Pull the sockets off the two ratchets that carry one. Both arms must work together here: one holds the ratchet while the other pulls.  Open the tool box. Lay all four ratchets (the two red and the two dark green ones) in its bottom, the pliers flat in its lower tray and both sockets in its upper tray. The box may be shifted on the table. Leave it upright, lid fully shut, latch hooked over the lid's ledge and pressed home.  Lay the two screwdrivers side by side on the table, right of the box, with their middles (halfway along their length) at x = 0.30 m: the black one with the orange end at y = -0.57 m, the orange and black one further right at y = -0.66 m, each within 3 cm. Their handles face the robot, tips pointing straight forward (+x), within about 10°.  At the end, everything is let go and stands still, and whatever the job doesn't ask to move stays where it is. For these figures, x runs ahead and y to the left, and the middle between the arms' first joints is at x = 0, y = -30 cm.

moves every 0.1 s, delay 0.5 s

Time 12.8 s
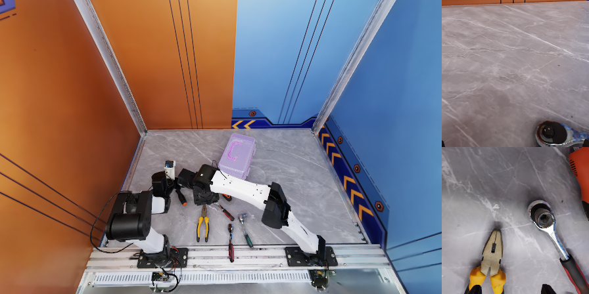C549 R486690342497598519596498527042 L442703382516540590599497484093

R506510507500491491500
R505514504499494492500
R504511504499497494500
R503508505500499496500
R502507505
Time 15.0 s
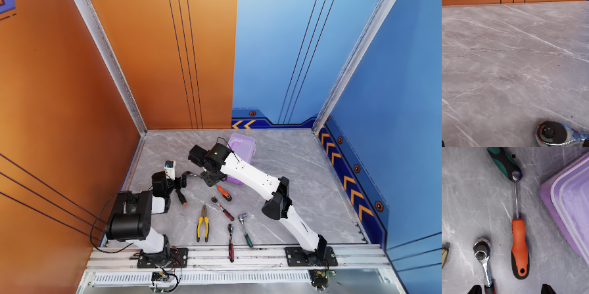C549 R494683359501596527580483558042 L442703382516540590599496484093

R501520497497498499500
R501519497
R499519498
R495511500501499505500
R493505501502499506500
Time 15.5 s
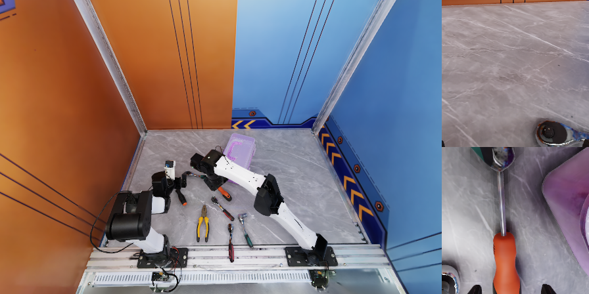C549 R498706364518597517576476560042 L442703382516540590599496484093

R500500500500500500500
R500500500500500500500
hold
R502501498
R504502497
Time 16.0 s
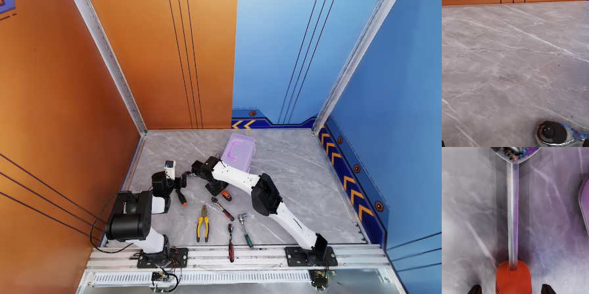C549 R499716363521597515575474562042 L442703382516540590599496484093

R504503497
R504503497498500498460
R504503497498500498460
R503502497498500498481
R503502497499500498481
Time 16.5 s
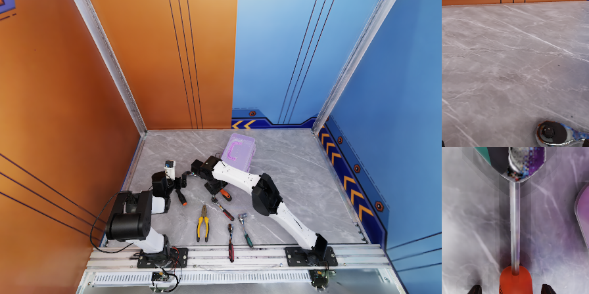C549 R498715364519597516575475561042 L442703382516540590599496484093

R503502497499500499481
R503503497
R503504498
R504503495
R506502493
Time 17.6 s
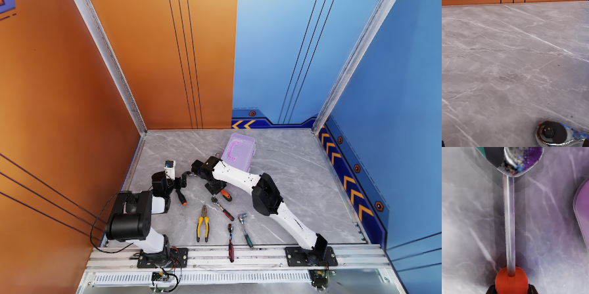C549 R499715363520597517575474561020 L442703382516540590599496484093

R512498476
R512497474
R509483477
R506469480498501502490
R502446484499501504490
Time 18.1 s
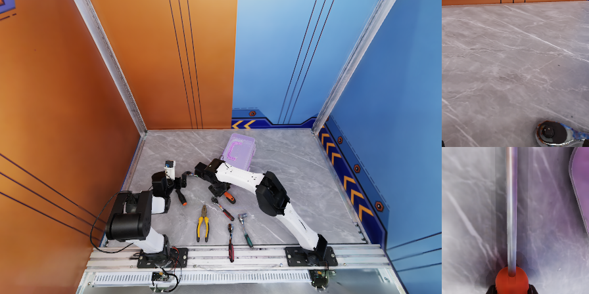C549 R504715359522596517574472561020 L442703382516540590599496484093

R502424487501501506490
R499406491506501511490
R501400491508501514490
R517414489506503512490
R530431490504505509490
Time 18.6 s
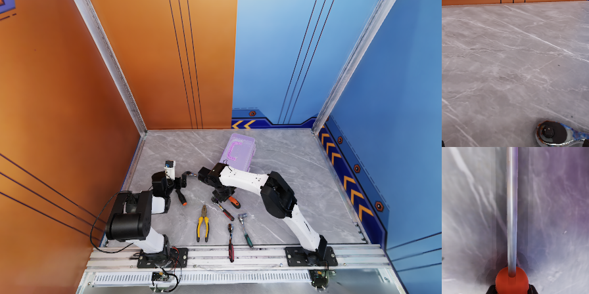C549 R510714353526596514573472562020 L442703382516540590599496484093

R549456492499509505490
R564474497496513503490
R580486499493517502490
R584489501493517503490
R585489500495517507490
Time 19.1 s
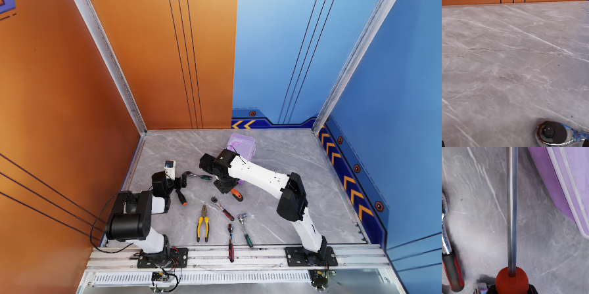C549 R511684351514597521576476560020 L442703382516540590599496484093

R583489500498515510490
R581490501500514511490
R578491503502513512490
R577493506503512512490
R578496506503511511490
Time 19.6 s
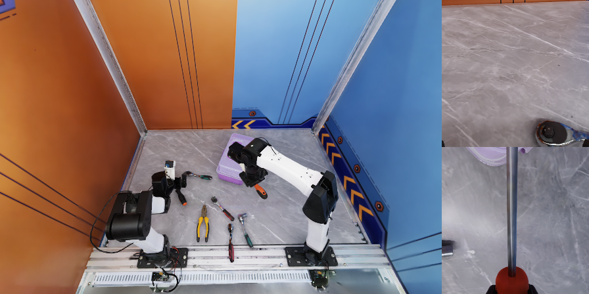C549 R545680353520598507588479542020 L442703382516540590599496484093

R576499507503511511490
R574502507504510510490
R556519506504505508490
R538537507504501506490
R515555508503496505490
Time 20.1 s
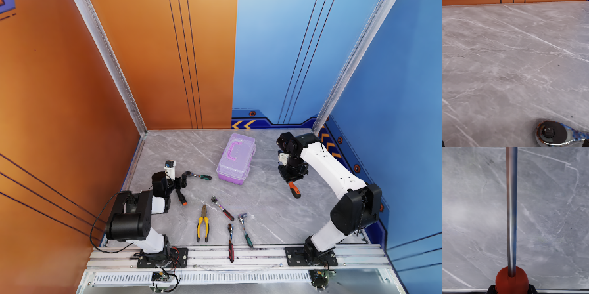C549 R583678354511599498598489515020 L442703382516540590599496484093

R503562513505495504490
R498558516508496502490
R499551519510497501490
R499537520510498501490
R500526520510499501490
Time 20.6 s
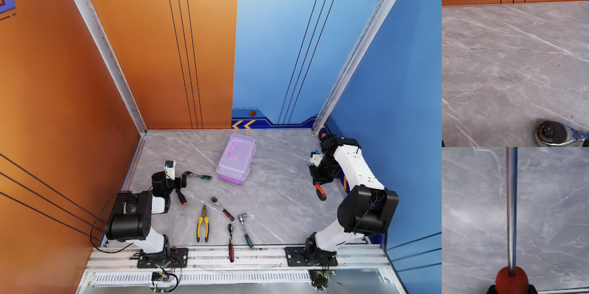C549 R608688352504600493600496499020 L442703382516540590599496484093

R499519517509499501490
R498518513508499501490
R498517510506499501490
R498517508505499501490
R498511509505499501490
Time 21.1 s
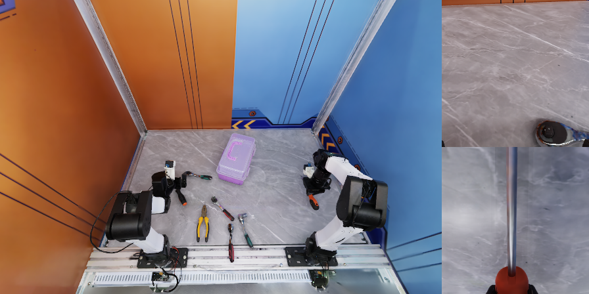C549 R608708353503600493600497502020 L442703382516540590599496484093

R497506508505499502490
R497502506504499502490
R497501504503499502490
R497501503503499502490
R497501503503499502490
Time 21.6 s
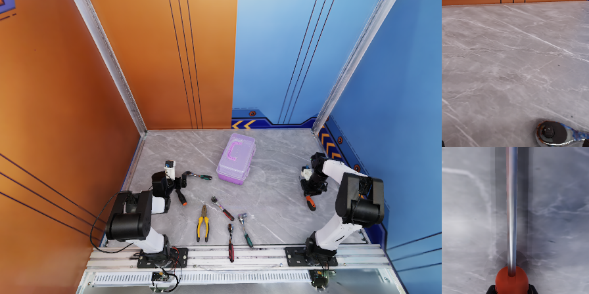C549 R609715354503600497600497502020 L442703382516540590599496484093

R497501503503500502490
R497501502
R497501502
R497501502
R497501502
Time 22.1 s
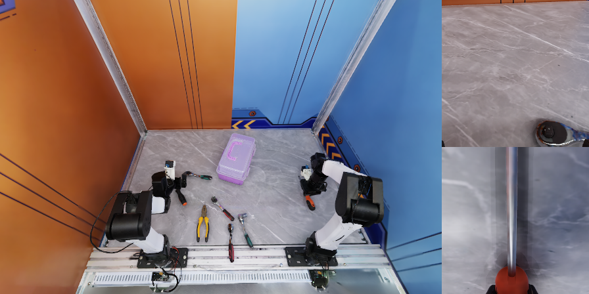C549 R609715355503600498600497503020 L442703382516540590599496484093

R497499500
R498497498
R493497499
R488498500
R487499500
R488500500
R490500500
R492499500
R492499500
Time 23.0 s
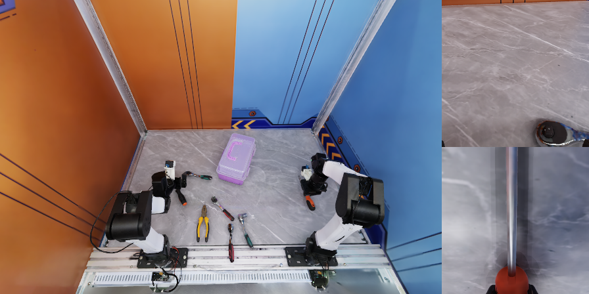C549 R608715355503600499600497503020 L442703382516540590599496484093

R492500500
R493499500
R494499500
R496499501
R497499501
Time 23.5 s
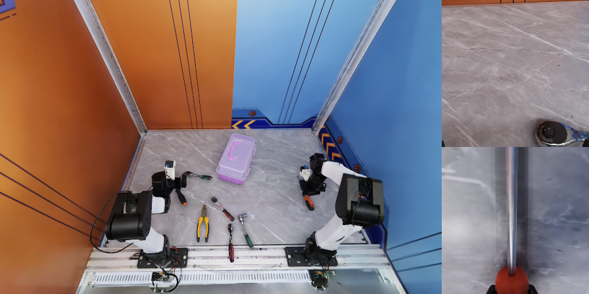C549 R607715355503600499600497504020 L442703382516540590599496484093

R498499501
hold
hold
hold
R501499501500499500540 L501495499499502501472
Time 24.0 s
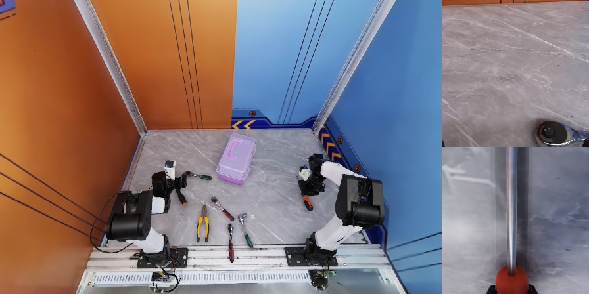C549 R606715355502600500600498502020 L442703382516540590599496484093

R501499500500499500540 L502490499498505502472
R503486499499499499540 L504476497495511504484
R506474497498499497537 L507461497494517505500
R507457497498496497531 L511453497491522507500
R508444499500493497514 L517459493486527508500
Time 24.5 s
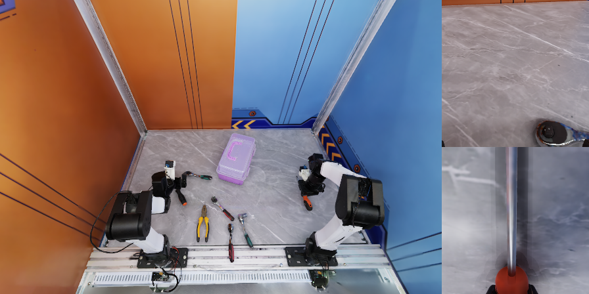C549 R605715355501600500600499502028 L442703382516540590599496484081

R507433497501487498500 L529476495480531509500
R506428492500482499500 L538488497477533510500
R494428494499477499500 L542500500477531508500
R484431496499474500500 L542510501479527507500
R465449503498473501500 L535513497482522505500
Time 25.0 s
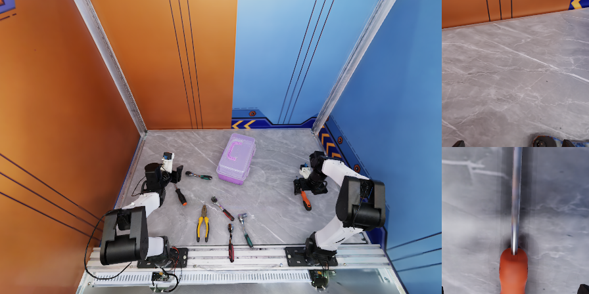C549 R605706356500600501600500503093 L443685385527543586595503468066

R449466509498472501500 L527510496486517504500
R441484516497474501500 L518504495490512503500
R440493522498477501500 L513501495493509501500
R442494527500480500500 L509500494495507500500
R443492530502481500500 L507500494497505499500
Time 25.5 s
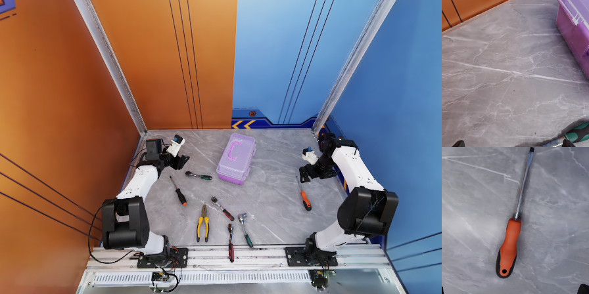C549 R600679360499600508596499528093 L455679391546562564579503439066

R443490531503482500500 L507500494498504499500
R444491531503482501500 L507499495498504499500
R444492530505482501500 L506499495498504499500
R444493530508481502500 L506498496498503499500
R443493530511480503500 L505498497499503499500
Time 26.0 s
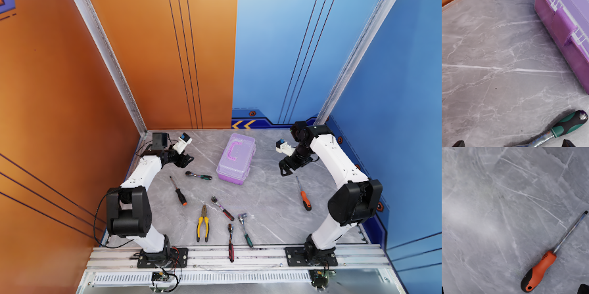C549 R573674369493600507581502559093 L458680391549568555574501433066

R442492532513480504500 L504498499
R440492536516480506500 L502499499
R438492539520479508500
R446493536519481507500
R453492534518484507500
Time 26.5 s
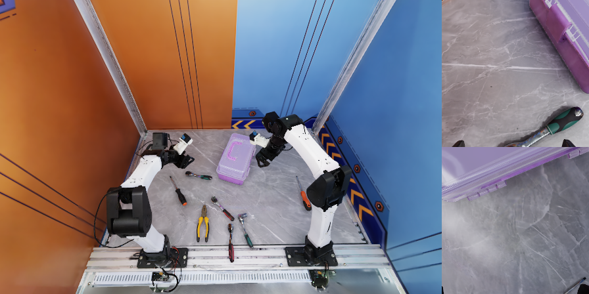C549 R547671380486598512564500577093 L459680390551568553572500431066

R467492530515489505500
R479494524511493503500
R489495518508496501500
R493496515506497500500
R496497512505497500500
